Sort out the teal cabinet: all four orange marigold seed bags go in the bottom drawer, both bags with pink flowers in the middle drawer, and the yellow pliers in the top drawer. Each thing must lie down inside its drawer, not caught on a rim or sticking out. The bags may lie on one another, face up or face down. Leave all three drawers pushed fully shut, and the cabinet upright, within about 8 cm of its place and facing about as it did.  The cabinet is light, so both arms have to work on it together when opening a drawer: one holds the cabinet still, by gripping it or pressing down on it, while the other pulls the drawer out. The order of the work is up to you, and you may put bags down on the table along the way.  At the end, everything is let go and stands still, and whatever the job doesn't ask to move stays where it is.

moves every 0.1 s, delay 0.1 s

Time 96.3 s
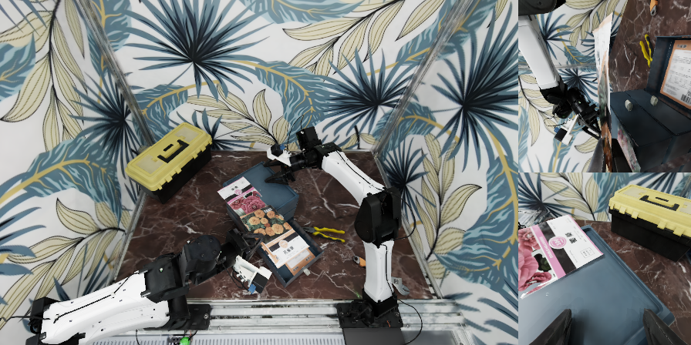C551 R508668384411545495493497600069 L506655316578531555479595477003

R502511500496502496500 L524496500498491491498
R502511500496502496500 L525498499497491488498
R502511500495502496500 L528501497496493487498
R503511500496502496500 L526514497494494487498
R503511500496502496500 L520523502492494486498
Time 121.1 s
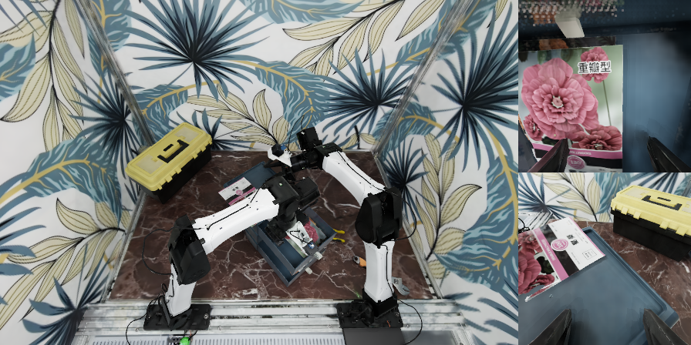C551 R509668383411544494493499600069 L527680331518598502422516439071

R501516504498502496500 L497489497
R501516504498502496500 L497492498
R501516504498502496500 L498497500
R501516504498502496500
R501516504498502496500 L499502500
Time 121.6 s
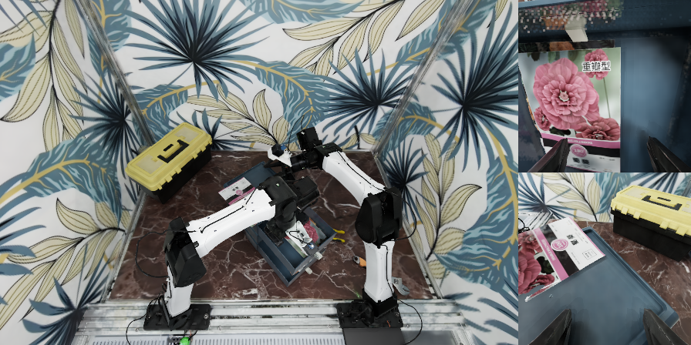C551 R509668383411544494493499600069 L526677330520598505423519439071

R501516504498502496500 L499502499
R501516504498502496500
R501516504498502496500
R501516504498502496500
R501516504498502496500
R501516504498502496500
R501516504498502496500
R501516504498502496500
R501516504498502496500 L505505504
R501516504498502496500 L509509507
R501516504498502496500 L511513509
R501516504498502496500 L514514511
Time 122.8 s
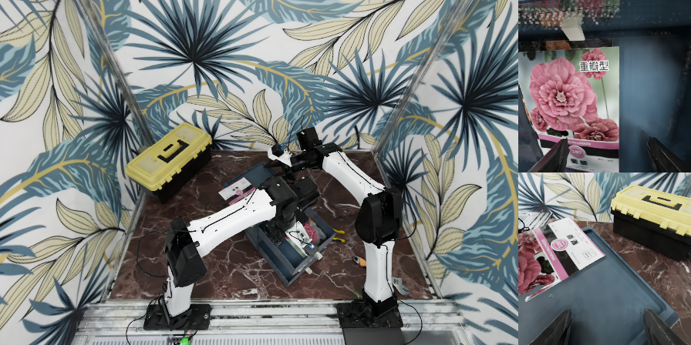C551 R509668383411544494493499600069 L526678330519598505423518438071

R501516504498502496500 L513512510
R501516504498502496500 L512509509
R501516504498502496500 L512505509
R501516504498502496500 L512505510
R501516504498502496500 L512505510
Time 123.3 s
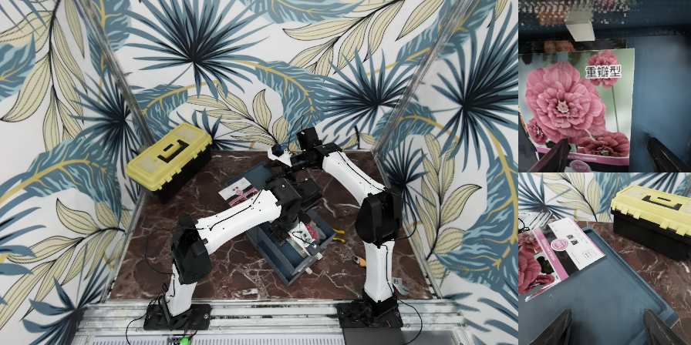C551 R509668383411544494493499600069 L529682331518598504423517438071

R501516504498502496500 L513503511
R501516504498502496500 L513501510
R501516504498502496500 L512501510
R501516504498502496500 L511502509
R501516504498502496500 L509503509
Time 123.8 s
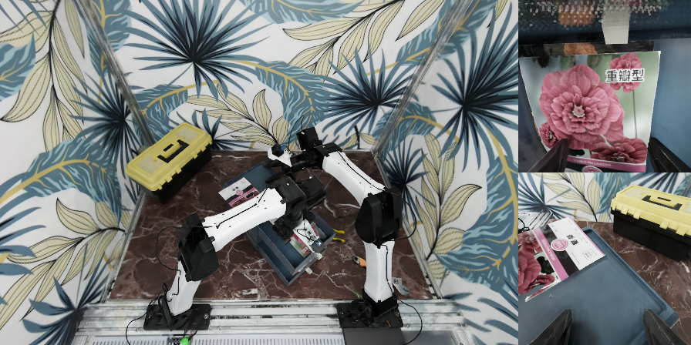C551 R509668383411544494493499600069 L533682334519598505423518438071

R501516504498502496500 L507503507
R501516504498502496500 L504503505
R501516504498502496500 L503503505
R501516504498502496500 L503502505
R501516504498502496500 L503503505
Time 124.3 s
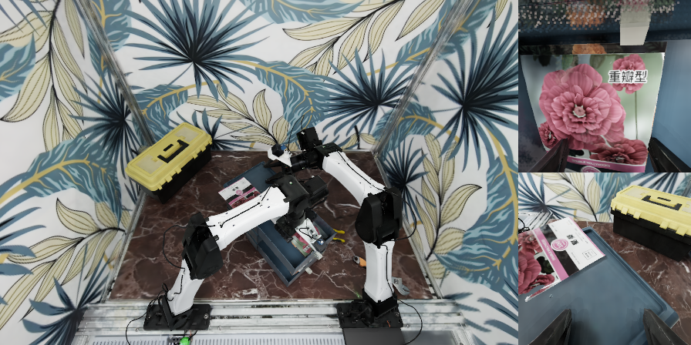C551 R509668383411544494493499600069 L534682335519598505423518438071

R501516504498502496500 L503502505
R501516504498502496500 L503502504
R501516504498502496500 L503502504
R501516504498502496500 L503501504
R501516504498502496500 L503501504
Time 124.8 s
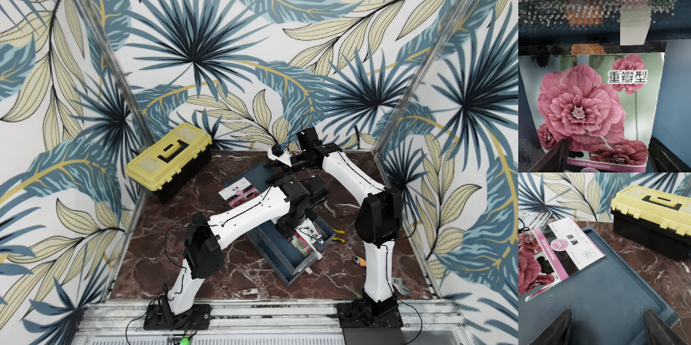C551 R509668383411544494493499600069 L534683335518598504423517439071

R501516504498502496500 L503501504
R501516504498502496500 L503501503
R501516504498502496500 L504501503
R501516504498502496500 L504501503
R501516504498502496500 L503501503
R501516504498502496500 L503501503
R501516504498502496500 L503501503
R501516504498502496500 L503501503
R501516504498502496500 L503501502
R501516504498502496500 L503501502
R501516504498502496500 L503501502
R501516504498502496500 L503500503
R501516504498502496500 L504499503502500498500
R501516504498502496500 L504498503502500497500
R501516504498502496500 L504497503503500496500
R501516504498502496500 L504496503503500496500
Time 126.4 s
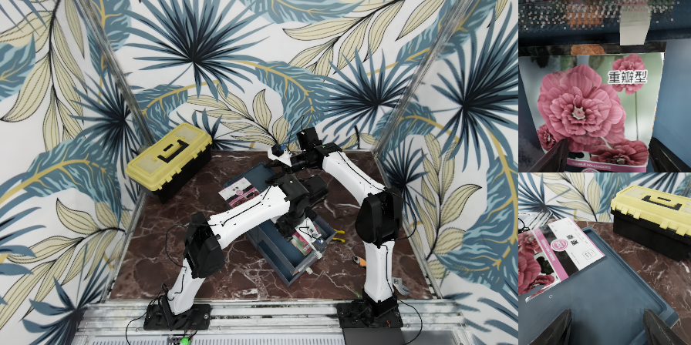C551 R509668383411544494493499600069 L534683335518598504423517439071

R501516504498502496500 L504495503504500495500
R501516504498502496500 L504494504504500495500
R501516504498502496500 L505493504504500495500
R501516504498502496500 L505493504505500494500
R501516504498502496500 L504492503506500492500
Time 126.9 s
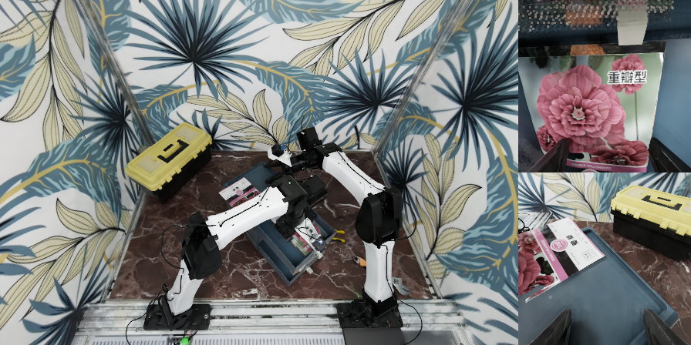C551 R509668383411544494493499600069 L534683335521598505423520439071

R501516504498502496500 L502491502507500491500
R501516504498502496500 L501490502508500491500
R501516504498502496500 L501489501508500491500
R501516504498502496500 L501488501508500491500
R501516504498502496500 L501488501508500491500
